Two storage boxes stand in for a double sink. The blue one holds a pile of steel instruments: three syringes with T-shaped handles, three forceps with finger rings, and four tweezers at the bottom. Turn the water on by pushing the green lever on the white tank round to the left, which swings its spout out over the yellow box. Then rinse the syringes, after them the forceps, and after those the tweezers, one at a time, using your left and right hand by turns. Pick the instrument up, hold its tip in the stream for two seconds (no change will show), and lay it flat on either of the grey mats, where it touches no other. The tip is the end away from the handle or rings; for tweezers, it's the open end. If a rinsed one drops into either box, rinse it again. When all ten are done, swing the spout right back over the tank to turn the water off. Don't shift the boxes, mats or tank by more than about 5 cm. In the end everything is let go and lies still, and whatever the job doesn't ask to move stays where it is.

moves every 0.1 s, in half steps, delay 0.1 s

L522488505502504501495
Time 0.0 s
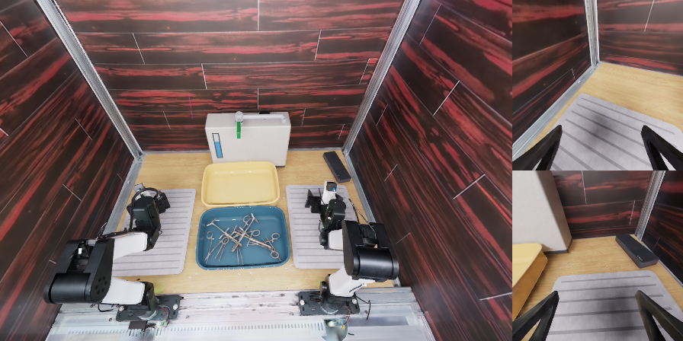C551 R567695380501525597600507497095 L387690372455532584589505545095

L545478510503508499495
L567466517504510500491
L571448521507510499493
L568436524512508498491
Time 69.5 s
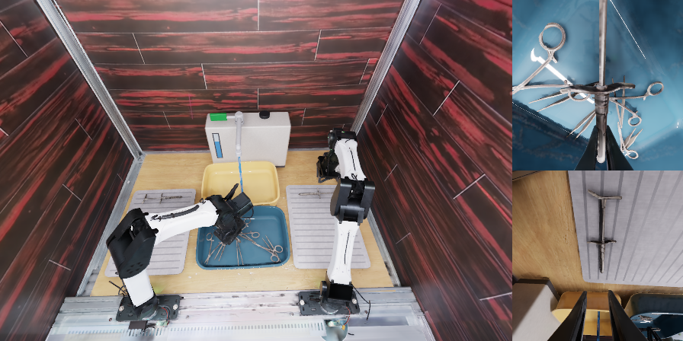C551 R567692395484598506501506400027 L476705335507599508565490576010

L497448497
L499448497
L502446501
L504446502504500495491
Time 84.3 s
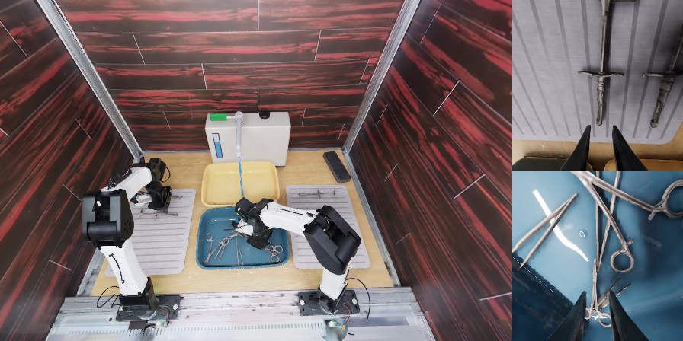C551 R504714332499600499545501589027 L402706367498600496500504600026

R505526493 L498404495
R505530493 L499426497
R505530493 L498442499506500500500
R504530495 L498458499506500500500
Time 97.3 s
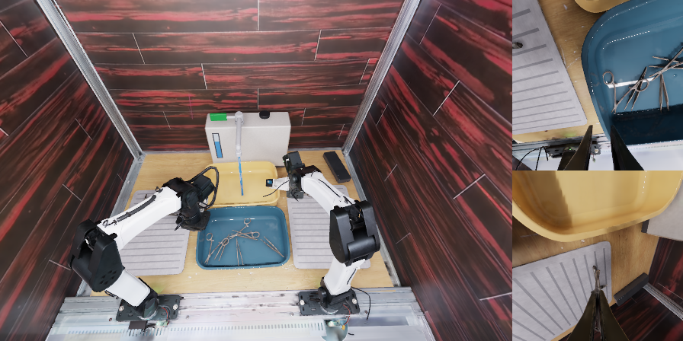C551 R542693382508591541511458590005 L445692338497600499597502477022

R562506457467482512496 L561512519499552497500
R558514459465482511496 L561512519502552496500
R551536461462482512496 L562514517502552496500
R543556460459482511496 L561514515502552496500
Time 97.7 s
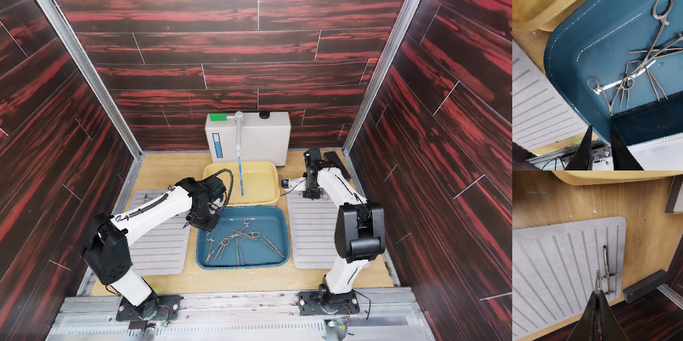C551 R556694379504596529510471595005 L453693338497600499588502453022

R535576458458482513496 L562514517499552497500
R527578461460484512496 L562514517499550497500
R511554470471486512496 L546514515499536497500
R504546476476488511496 L541514511499536497500
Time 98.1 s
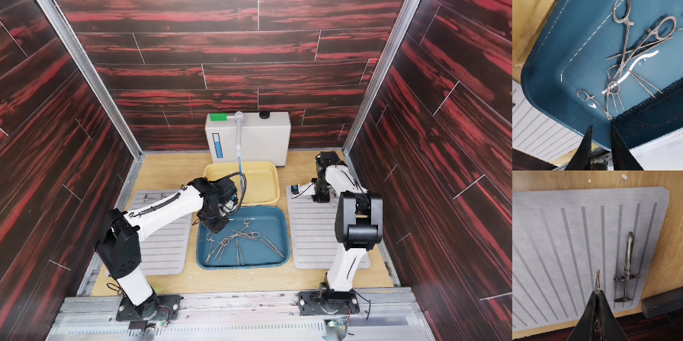C551 R565705376501599511507489599005 L461694339497600500573502432022

R500540478478490510496 L541514511499534497500
R501542481478492510496 L545514512499534497500
R499540478481494509496 L545516512499534497500
R492530477485494509496 L541516511499532497500
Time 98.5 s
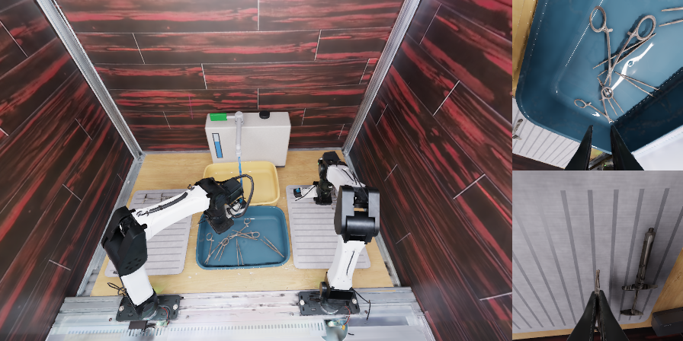C551 R568711375499600503504497600005 L466695339498600500561501421022

R489522480490494509496 L539514510499528497500
R489522480492496508496 L537514511499524497500
R489520480491496507496 L528512510499516497500
R488528477490498509496 L520512509499510497500
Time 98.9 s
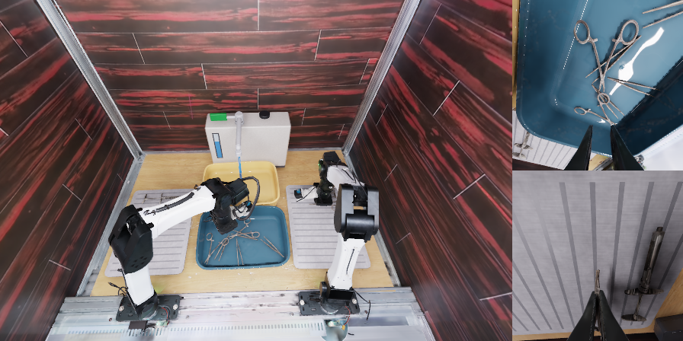C551 R568712375499600502503498600005 L470695340498600500551501414022

R489532476490498509496 L516512509499506497500
R487536475490498509496 L514512508
R487536475488498508496 L514512508
R486530477489498506496 L514512508
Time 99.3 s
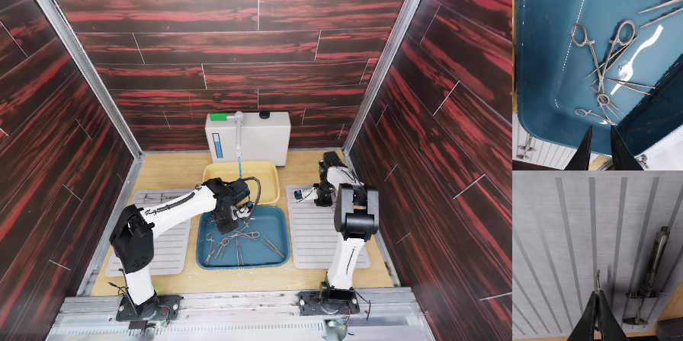C551 R569714375499600503503497600005 L471695340498600500547501412022

R486524477491498507496 L514510508
R486520477491498507496 L512506507
R487518475491498507496 L508500506
R487516475491498507496 L504498502
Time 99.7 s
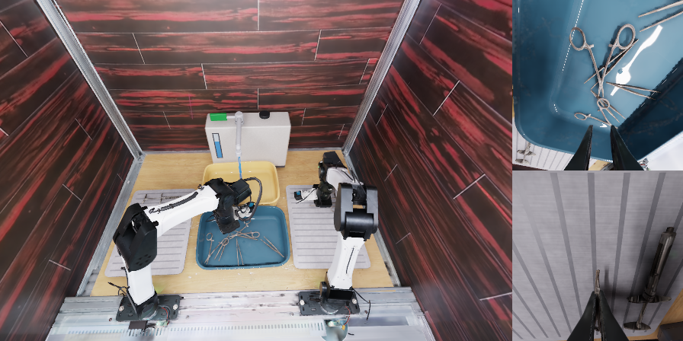C551 R569716376499600503503498600005 L472697341498600499547500411022

R487516475489498506496
R487512479491498507496
R489508485493498506496
R493506486494498504496
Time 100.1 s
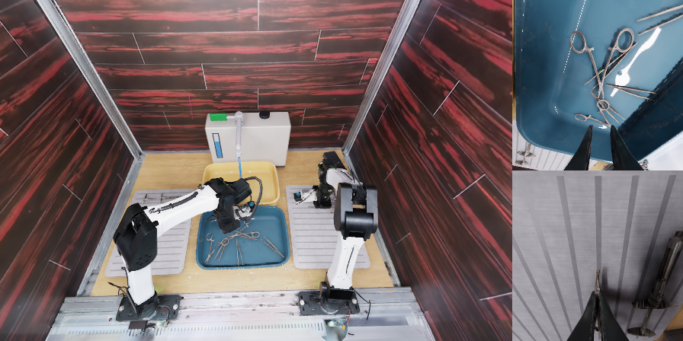C551 R568717374497600501502499600005 L473697341499600500546500411022

R497504488495498502496
R499502493
hold
hold
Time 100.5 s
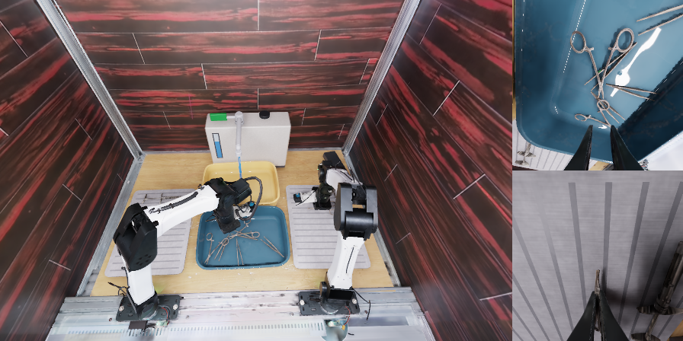C551 R567718373495600499501501600005 L473697341499600500546500411022

hold
hold
hold
R500500500500500500520 L506524502
R500500500500500500520 L515548506
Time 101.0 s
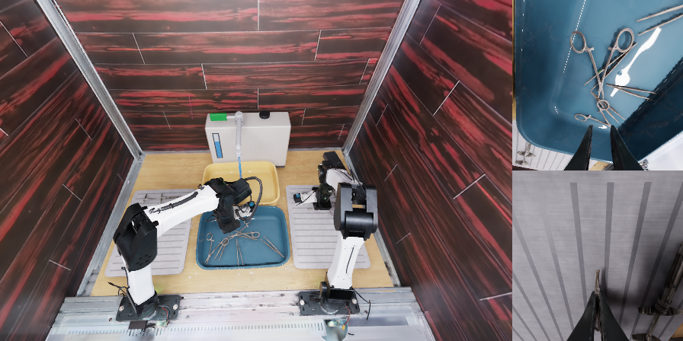C551 R567718373495600498501502600007 L473697341499600500546500411022

R500500500500500500515 L519568510499498502507
L520580509497498503507
R500486500 L514570508
R500472500 L508556506
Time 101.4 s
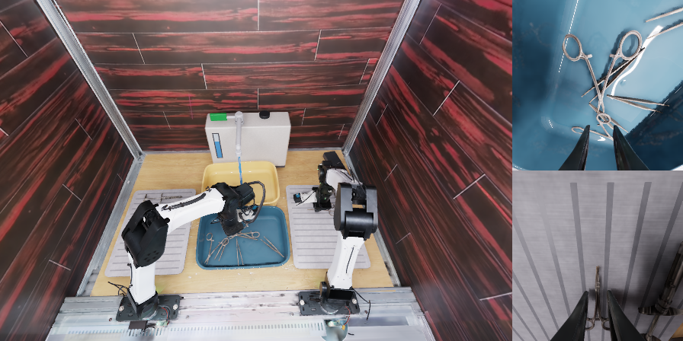C551 R567718372495600498501502600023 L475706342498600498546500411028

R501446503 L506540502
R501418509 L504532502
R501394513507500499500 L504530502
R501382509507500499500 L502530501
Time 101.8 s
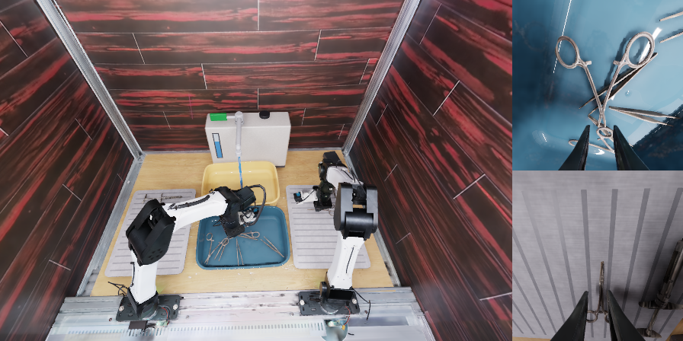C551 R567713372495600495501505600023 L476711343499600499546500411028

R501392503507500499500 L499526497
R501398498 L497528497
R500404496 L497528497
R502424496 L497530497
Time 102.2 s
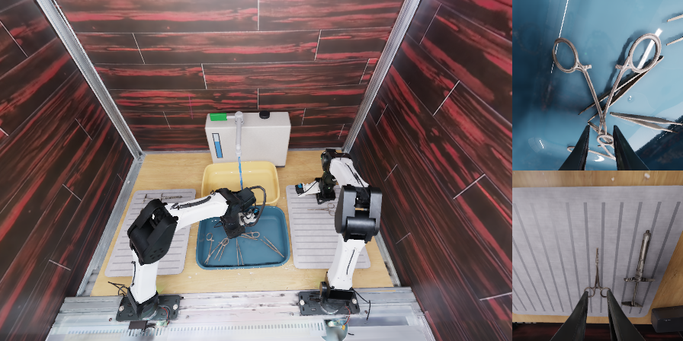C551 R567702373495600496501504600023 L476713343499600500546500411028

R501444498 L497532497
R502462496 L497526497
R500468500507502499500 L497520497
R502468505509502499500 L497516497
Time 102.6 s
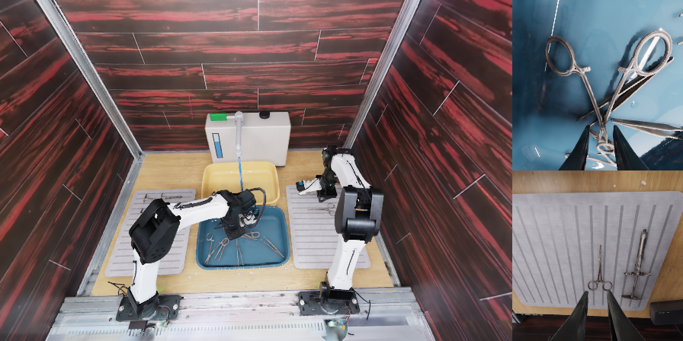C551 R567697372495600494501506600023 L476715343499600500546500411028

R501468507510502498500 L495514496
R501470509510502498500 L496514494
R501476507507500499500 L495512496
R502488505 L497508497500498500471
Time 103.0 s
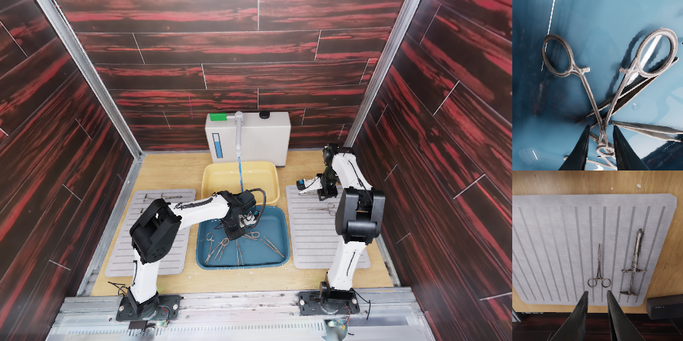C551 R567693372495600497501503600023 L476717343499600499547500411028

L499502497500500500471
R500504500 L500498500500500500490
R502504501
R502504501
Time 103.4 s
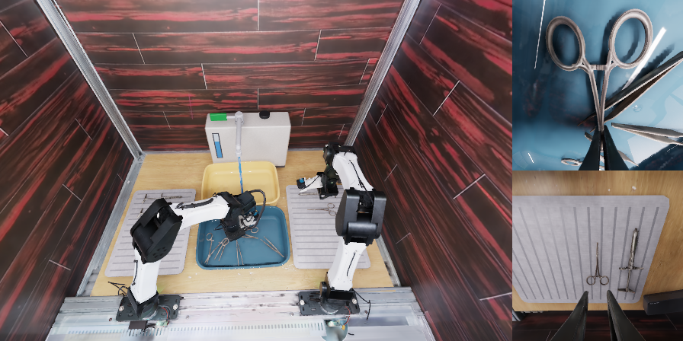C551 R567692373495600498501502600023 L476718342498600499547500412005

R502504501
R500504500
R500504500
R502504501 L500484500
R502504501 L500470500
R502504501 L500448500
R500504500 L503426503
R500504500 L505410504
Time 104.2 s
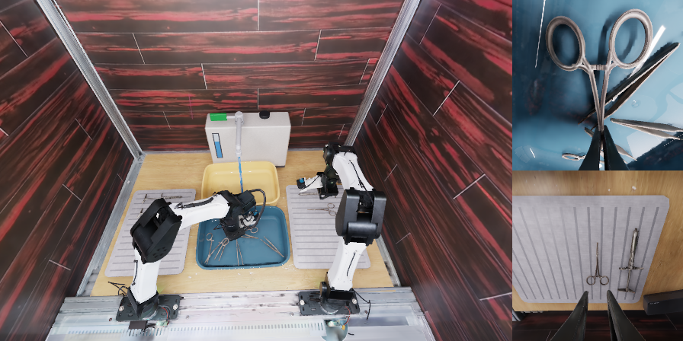C551 R567692373495600498501502600023 L475716342497600497547499412005

L502406501
R502504501 L499410497
L495418496
L495436496
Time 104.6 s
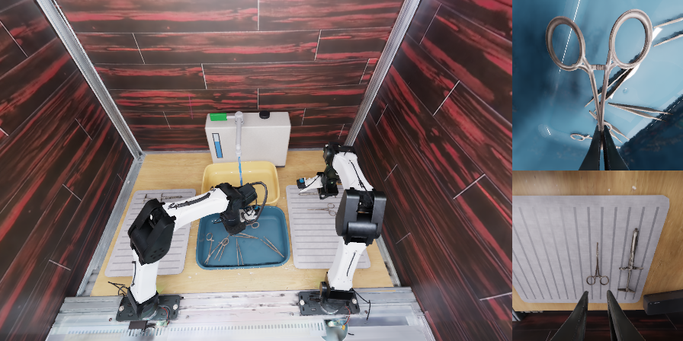C551 R567692373495600498501502600023 L476706343497600498547499412005

L495444496
L497446497
L500446500504500495496
L502446501505500493496
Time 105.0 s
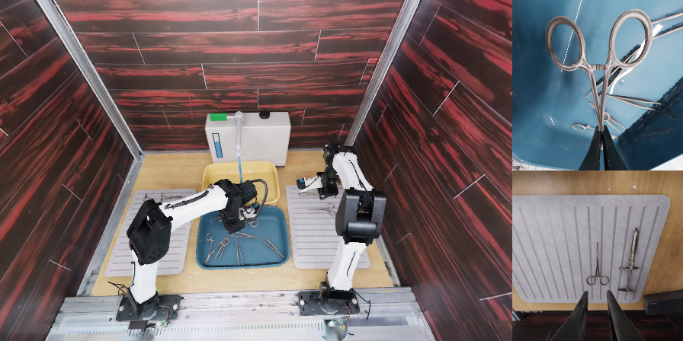C551 R567692373495600498501502600023 L476702343496600496547499412005

L502446501505500493496
L500446500505500493496
L502446501507500494496
L502452501507500494496
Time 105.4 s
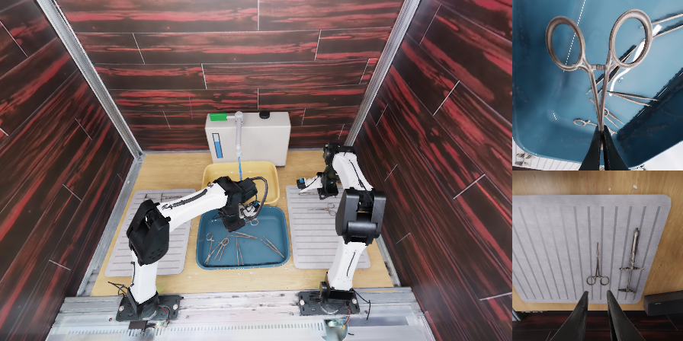C551 R567693373495600498501502600023 L476699343496600496547499412005

L502458501507500494496
L502464501505500493496
L501466503507500494496
L503466503507500494496
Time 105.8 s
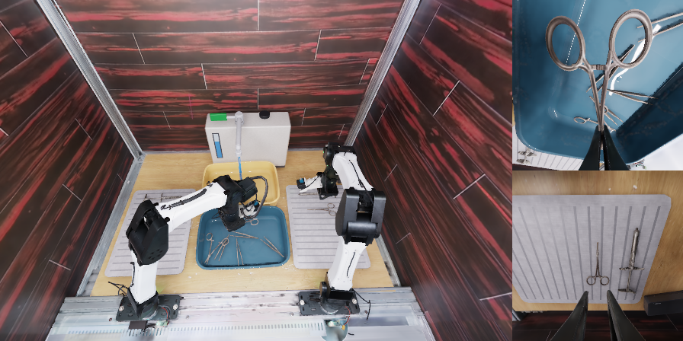C551 R567693373495600498501502600023 L476698342495600496547499412005

L503466503508500492496
L503468503507500494496
L501480503
L501494503
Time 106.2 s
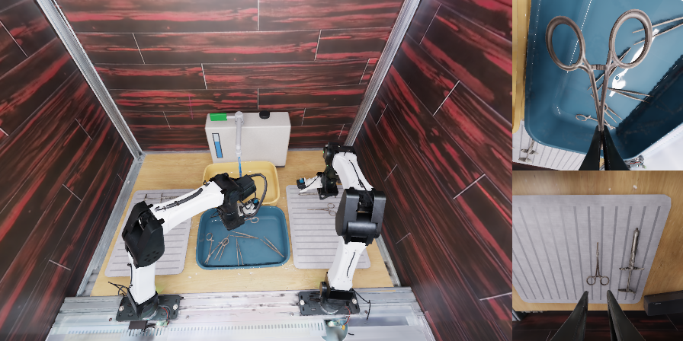C551 R567693373495600498501502600023 L476694342498600499547500412005

L498504499
L498506499
L497506501
L497506501
L497506501
L498506499
L500506500
L500506500
L500506500
L500506500
L500506500
L500504500
L500504500
L500504500
L500504500
L500504500
R487500479498492504500 L503502523512500497496
R476498459500482506500 L508498547525500491496
R463496439498474510500 L513496568538500488496
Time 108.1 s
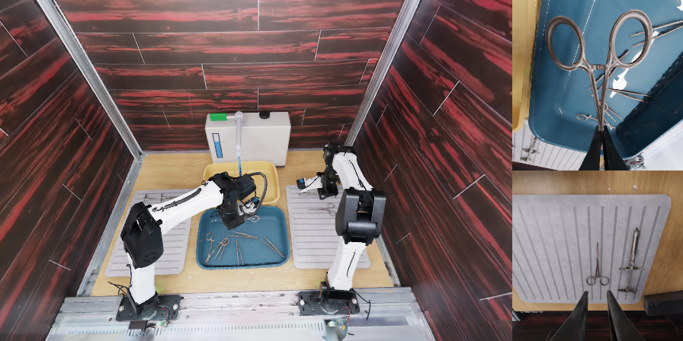C551 R567693372495600497500503600024 L477693343499600501547501412005

R455484431501468513500 L516486581546502484496
R447474434506464518500 L520472591553502481496
R444478433505462519500 L521460600559502477496
R444482431503462519500 L521452604562502476496
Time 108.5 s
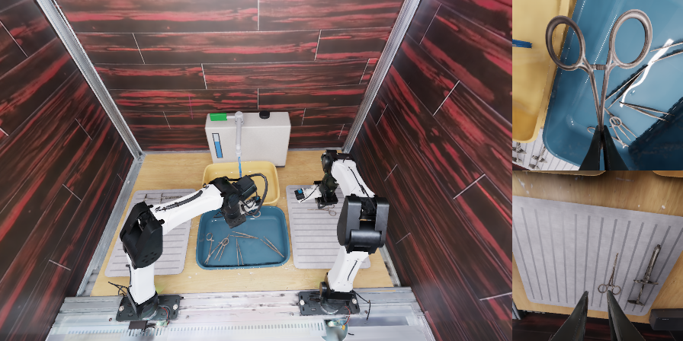C551 R562694362492599493487506599024 L478697351502599516546513412005

R444486431501462518500 L522450607563502474496
R443486428501462518500 L523450610563502474496
R445486425500462520500 L525448610563502474496
R449486426499464519500 L525442610565502475496
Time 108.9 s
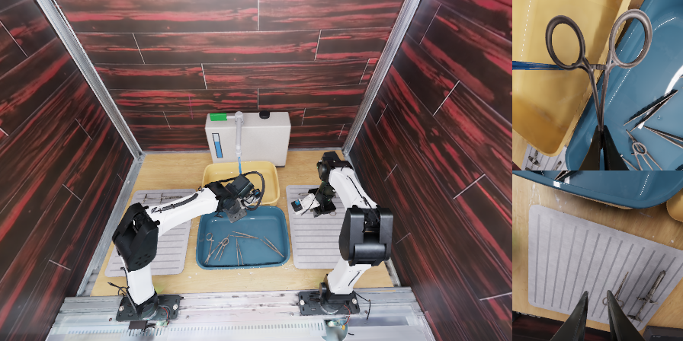C551 R555693352487599491470505595024 L480697362509592538547529417005

R452486430499466519500 L527434611567502474496
R464488446496474514500 L527430611568502472496
R475490461495484511500 L527424611568500472496
R483490473497492507500 L521424589556500476496
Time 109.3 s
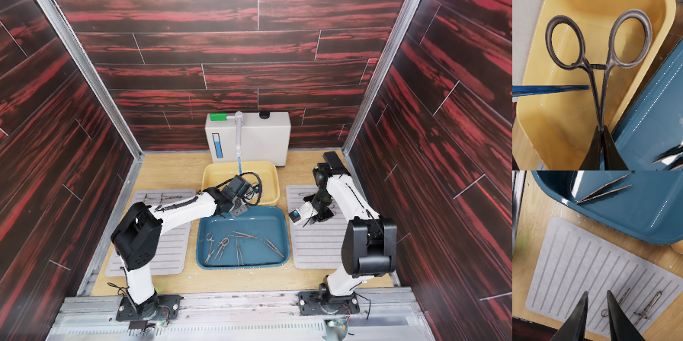C551 R550692345483598490457502590024 L482697372516582555547543423005

R486492477497494507500 L522428583552500479496
R488492477497496507500 L518438575547500481496
R489492476497496507500 L514450571545500482496
R491492481498496506500 L507460560537498485496
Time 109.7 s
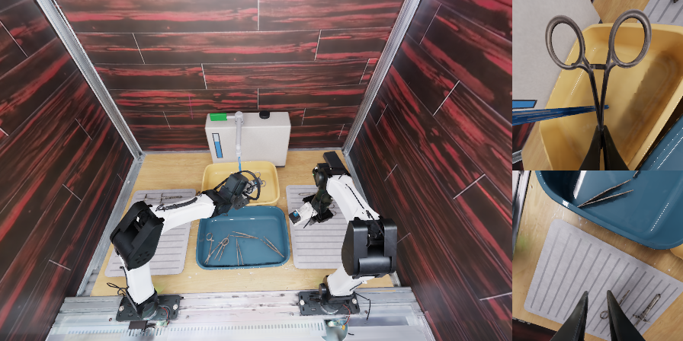C551 R549692344482598489455502589024 L485691382523566571551554433005

R493494486 L506468552531498489496
R497498492 L507468546528498490496
L506468544526498489496
L502470542526498489496
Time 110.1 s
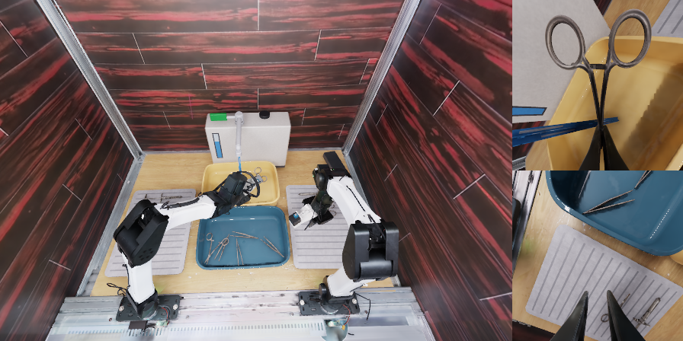C551 R548691342480597488454502589024 L487690387526558577552559439005

L501472539526498489496
L499472539525498491496
L500472535523498492496
L498472530518498493496
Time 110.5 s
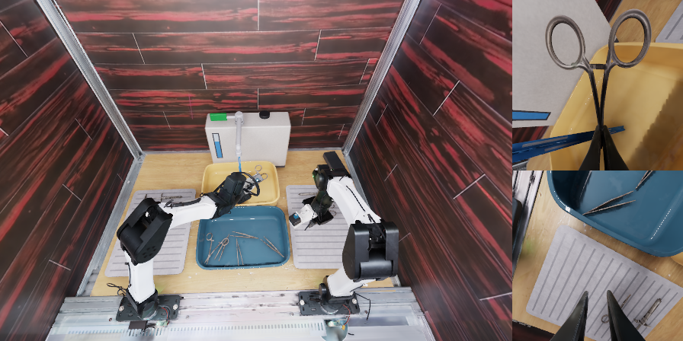C551 R548691342480597487454502589024 L488690391527552581553562442005

L496472524516498492496
L496474520514498493496
L495476517511498494496
L496480516511498494496
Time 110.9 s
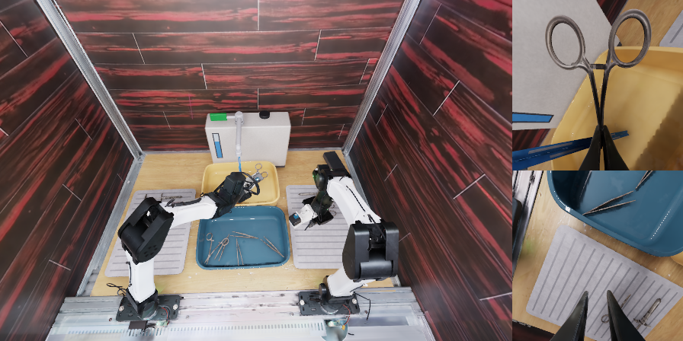C551 R548691342480597487454502589024 L488689392528549582554563444005

L496480516511498494496
L496482514510498496496
L498484510508498497496
L500488506
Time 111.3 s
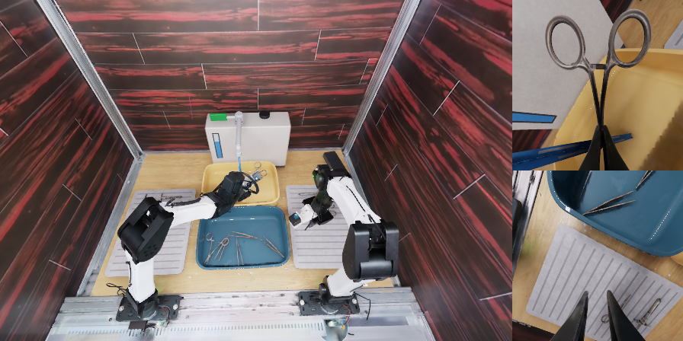C551 R548691342480597487454502589024 L487688393528546584555564446005

L501494503
hold
hold
hold
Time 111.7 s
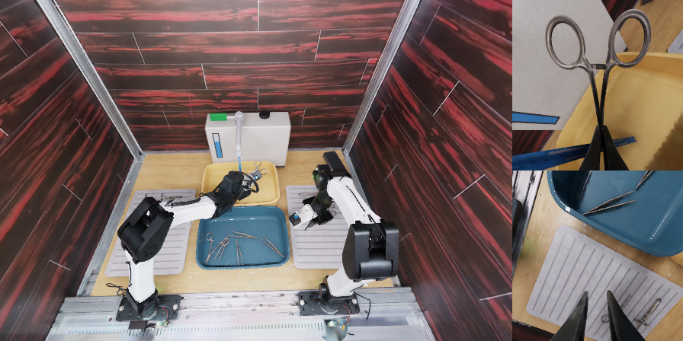C551 R548691342480597487454502589024 L487687394528544585556564448005

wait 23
L478500491495502502496
L454502481489504506496
L431502469484508508496
L415492460481510509496
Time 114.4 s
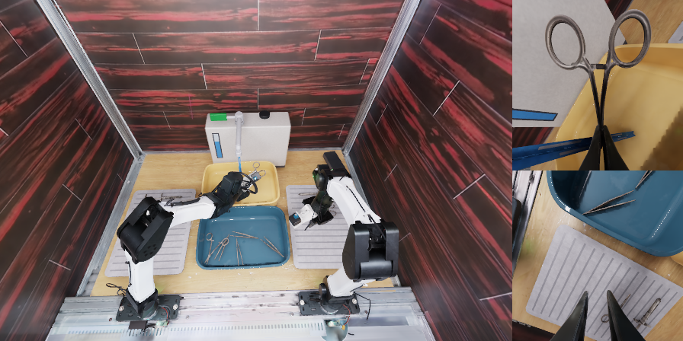C551 R548691342480597488453502589024 L484690393526549583554564445005

L416476456484514508496
L424476455484516508496
L426488449481518509496
L425498447480518511496
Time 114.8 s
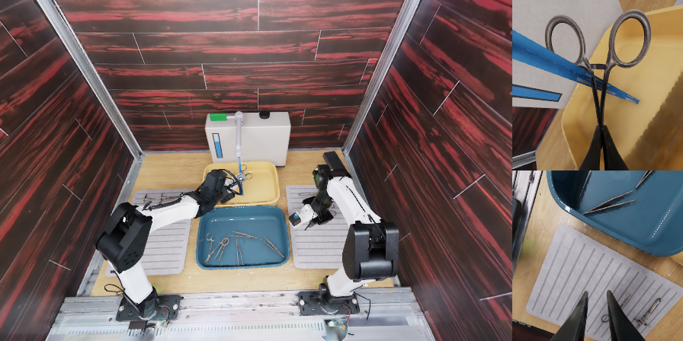C551 R548691342480597488453502589024 L470688389526557578550561439005

L424504444477518512496
L425502442477518512496
L426500443477520512496
L425502440477520512496
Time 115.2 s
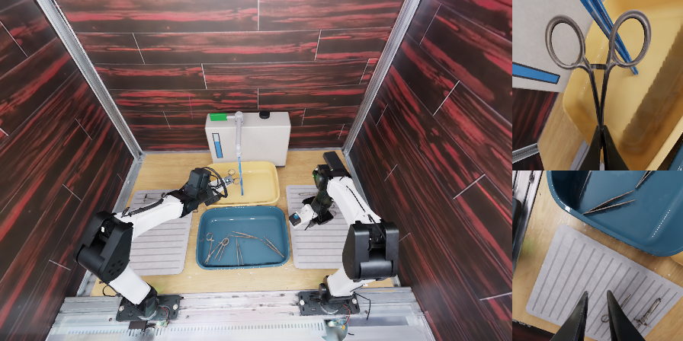C551 R548691342480597488453502589024 L458688385525565571545557432005

R474500500499494502500 L426504438476520511496
R448502500498488504500 L427508437476520511496
R423502498498482506500 L428508435474522511496
R413504500496482509500 L428508433474522511496
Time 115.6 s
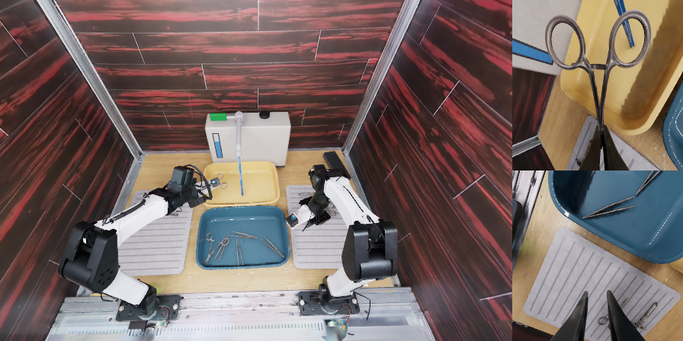C551 R544691341481597487449502586024 L443688379524575562538552423005

R409504505495484511500 L429508431474522511496
R405502510496484514500 L433504433476522510496
R402500511498484514500 L434498435477522508496
R400500510498484514500 L435494438477522508496
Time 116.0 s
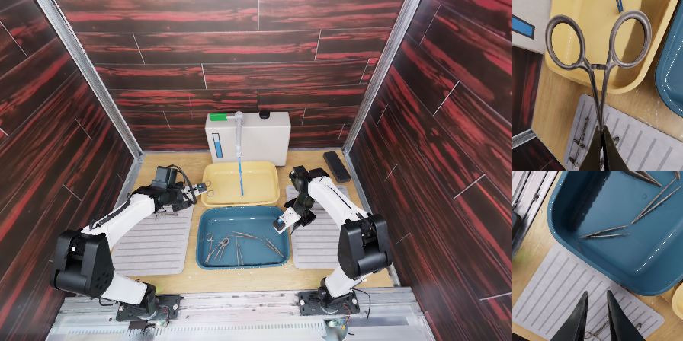C551 R531692340480597483439502579024 L430691372521584551531544416005

R401500508496486516500 L436490441480522507496
R401502508496486516500 L438486441480522507496
R399502507496484516500 L438486441480524507496
R398502505494484515500 L438484441480524507496
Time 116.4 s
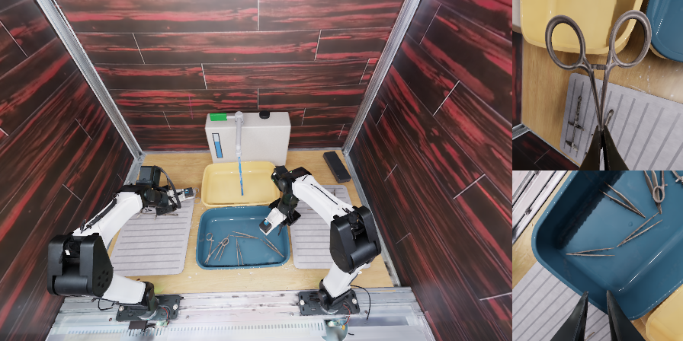C551 R518693340478596480430499572024 L416692367517590540525535410005

R396504504494482515500 L439488439479524504496
R399506503494482515500 L439496438476522505496
R400506501494482515500 L442510437474522504496
R400506501494482515500 L446520438472522505496
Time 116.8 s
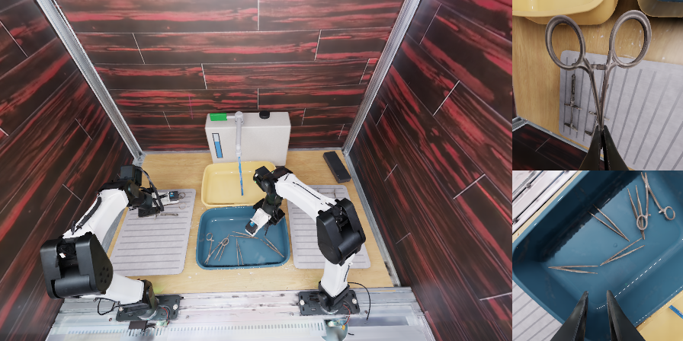C551 R505694341477594477423497564024 L405690362514593533519530407005

R398508500494482515500 L447534441470522505496
R399510499494482515500 L447540445471522507496
R399510497492482514500 L450548449473522508496
R399510497492480514500 L454554450473520508496
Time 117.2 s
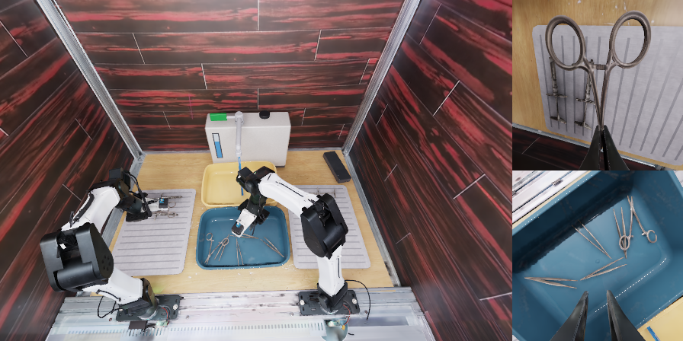C551 R489695341475593473416494555024 L393696356511597520511519402005

R400510495492480514500 L457562452473518508496
R403512487491478511500 L460570451473518508496
R411514484489478511500 L466570453473516508496
R420514484488480508500 L474562459478514506496
